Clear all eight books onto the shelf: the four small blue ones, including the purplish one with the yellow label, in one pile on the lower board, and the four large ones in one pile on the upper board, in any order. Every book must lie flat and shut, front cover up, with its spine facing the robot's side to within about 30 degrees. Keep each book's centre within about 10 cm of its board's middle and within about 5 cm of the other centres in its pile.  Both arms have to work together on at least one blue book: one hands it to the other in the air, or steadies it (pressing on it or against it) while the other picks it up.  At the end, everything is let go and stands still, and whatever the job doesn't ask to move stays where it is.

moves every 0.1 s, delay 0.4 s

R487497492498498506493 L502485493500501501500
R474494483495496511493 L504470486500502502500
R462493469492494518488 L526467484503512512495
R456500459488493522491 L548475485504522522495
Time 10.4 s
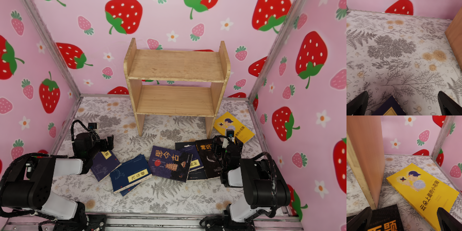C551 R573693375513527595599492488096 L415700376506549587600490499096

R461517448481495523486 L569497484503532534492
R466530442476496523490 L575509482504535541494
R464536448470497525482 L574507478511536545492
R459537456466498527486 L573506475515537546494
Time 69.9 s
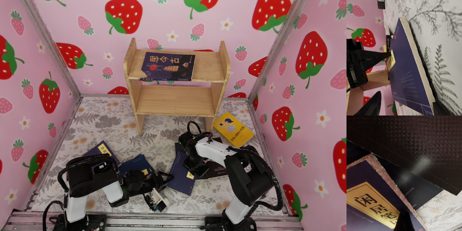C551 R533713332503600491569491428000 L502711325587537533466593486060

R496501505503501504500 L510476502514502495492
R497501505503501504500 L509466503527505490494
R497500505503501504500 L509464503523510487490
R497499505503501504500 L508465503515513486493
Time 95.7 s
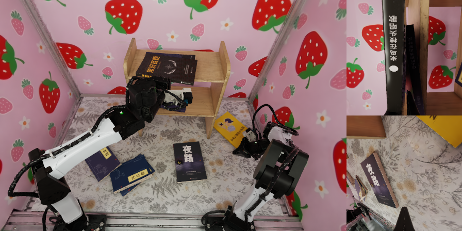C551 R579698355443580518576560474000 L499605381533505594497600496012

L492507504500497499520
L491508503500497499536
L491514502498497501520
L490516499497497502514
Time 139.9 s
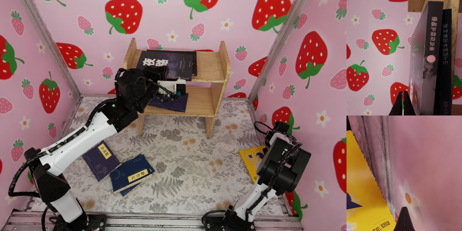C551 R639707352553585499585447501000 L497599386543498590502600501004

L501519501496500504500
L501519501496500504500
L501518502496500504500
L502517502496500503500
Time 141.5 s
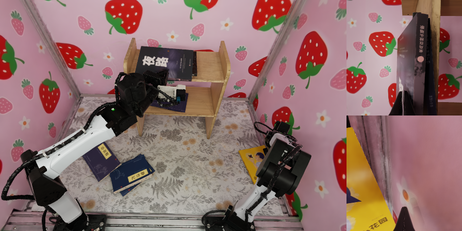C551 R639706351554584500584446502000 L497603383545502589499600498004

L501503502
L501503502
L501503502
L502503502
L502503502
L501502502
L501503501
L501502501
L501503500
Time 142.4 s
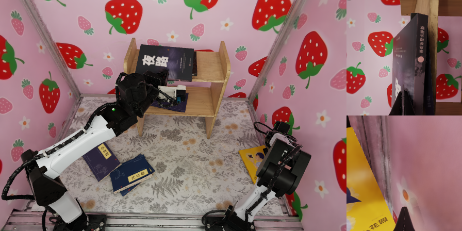C551 R639706351554584500584446502000 L497603383545502589500600498004

L501502500
L501502500
L500502500
L500502501
L500502500
L501502500
R499506500 L501500500
R498512501 L501497500
R500517501 L500494500
R501520501 L500492499
R502522502 L499489499
R502522501 L498486498
R502520502 L498484495
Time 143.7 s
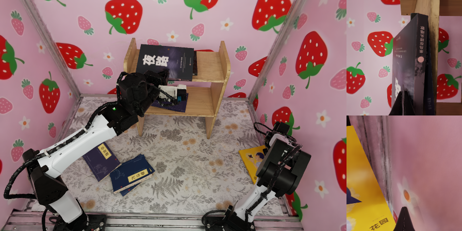C551 R639707351554584500584446502000 L498603384544502590500600497004

R502518502 L498483492
R501517502 L497484483503500498500
R500517501 L497485475503500497500
R500516500 L496490471503500497500
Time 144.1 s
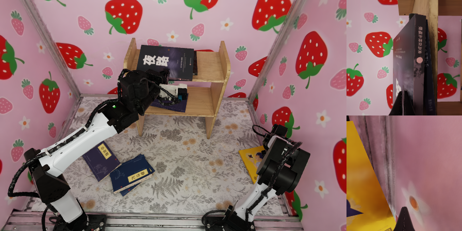C551 R639711351554584501584446502000 L498603384544505589497600495004

R500515500 L494494471504500497500
R500513500 L493495479504500497500
R500512500 L492494487505499496500
R499511500 L491490494505499496500
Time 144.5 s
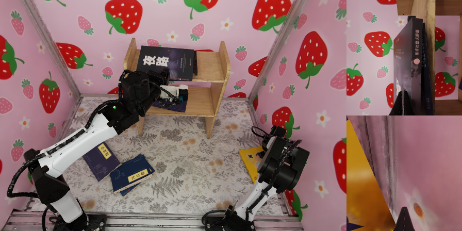C551 R639714351555584501584445502000 L499604381544507590497600494003

R499510499 L489481496507498494500
R499510499 L487457495511498489500
R499510498 L486438495515498484500
R499510499 L486433495516498483500
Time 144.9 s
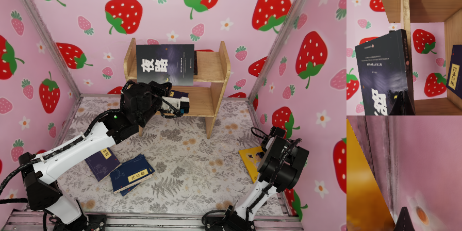C551 R639715352555584502584445502000 L501616376545516588489599487003

R499508499 L486433495516498483500
R499505499 L486432495516498483500
L486433495516498483500
L487433495516499483500
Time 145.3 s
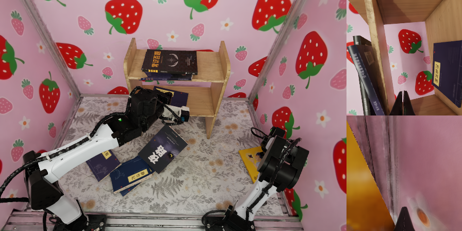C551 R639717351555584501584445502000 L501622376544522587483597483003

L488436495515499484500
L491446496513499486500
L496461498510500490500
L500478500507500493500
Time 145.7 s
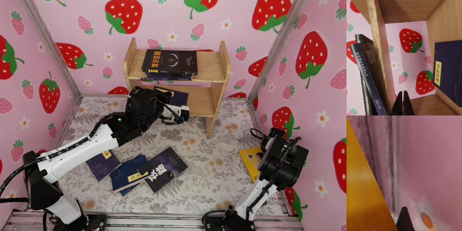C551 R639718351555584501584445502000 L500620376544520588485598485003

L502491501504500497500
L503497501
L503501501
L503504501
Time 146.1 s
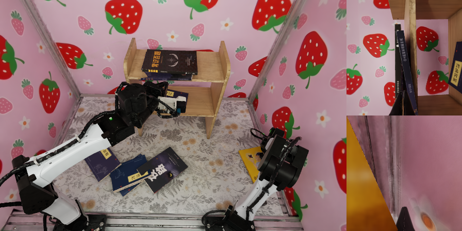C551 R639718351555584501584445502000 L497606375544506589497600495003

L503506501
L503506501
L503506501
L503506501
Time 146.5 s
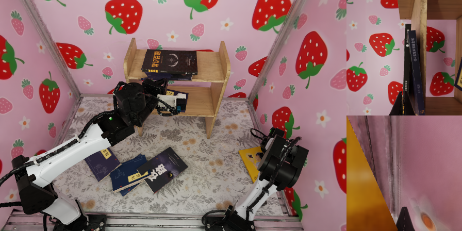C551 R639718351555584501584445502000 L497604375544502590499600498003

L503506501
L503506501
L502505501
L501504501
L500503500
L500502500
L500502500
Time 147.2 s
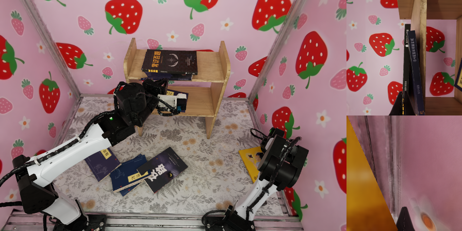C551 R639718351555584501584445502000 L497605375544503590499600498003

L500502500
L500502500
L500502500
L501502499
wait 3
R499500497
R499500493
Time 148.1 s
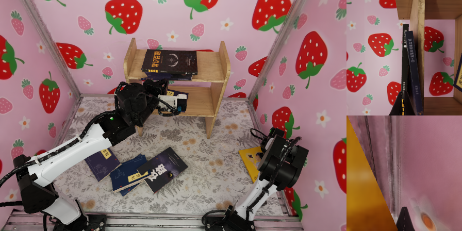C551 R639718351555584501584445502000 L497605375544503590498600497003

R495500494
R490499495
R485496497
R480495497
R473495498
R468496500
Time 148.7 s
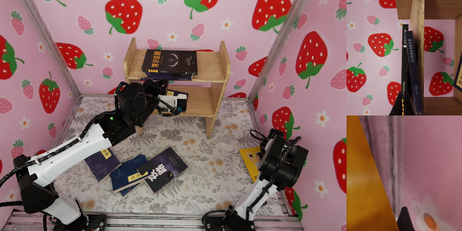C551 R639719350555583501583445502000 L497605375544503590498600497003

R464498500
R464499500501501503500
R466499499501501503500
R467500499502502503500
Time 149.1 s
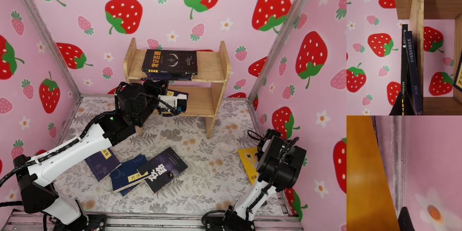C551 R635718350557582500582443503000 L497605375544504590498600497003

R468500499502501504500
R469501499501501504500
R474501498501501504500
R478501498501502504500
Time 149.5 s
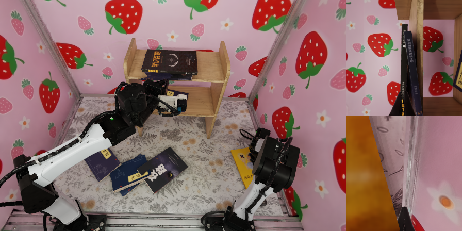C551 R627717351558581500581442503000 L497605375544504590498600497003

R483494498501501504500
R487488498501501505500
R490475499502501504500
R493462501503501503500
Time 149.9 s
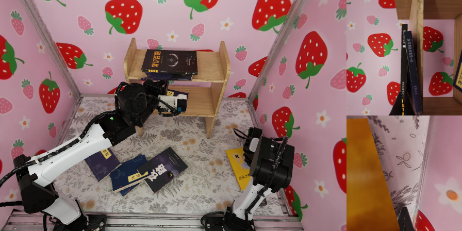C551 R621717351559581500581441503000 L497605375544504590498600497003

R496455506510509503514
R501451511517517503511
R504459513525528504525
R505470511529536506516
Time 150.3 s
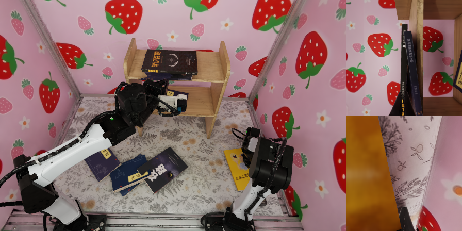C551 R617717348555584497584446505000 L497605375544504590498600497003

R506477509532541507526
R507478511534544507518
R508475515537545507527
R509473518538546506518
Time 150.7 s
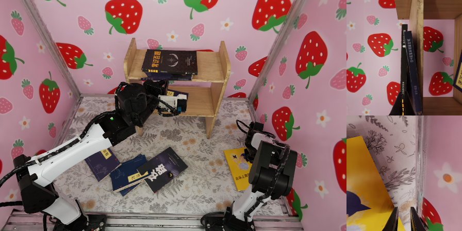C551 R616709349549587498586451487024 L497605375544504590498600497003

R510472519538545505524
R510474520537544505516
R509483519531535503513
R509493518526528501506
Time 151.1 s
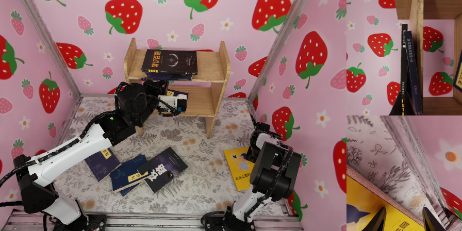C551 R616709347538592500573470438063 L497605375544504590498600497003

R508493515519518498500
R510488515515511496500
R512483517512507495500
R512482516510504495500
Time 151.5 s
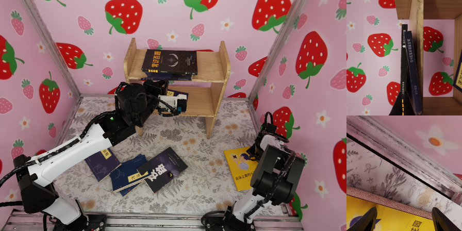C551 R616709348534594508549489413082 L497605375544504590498600497003

R511482514509503495500
R512482513509503494500
R511483512508502495500
R509484510506502495500
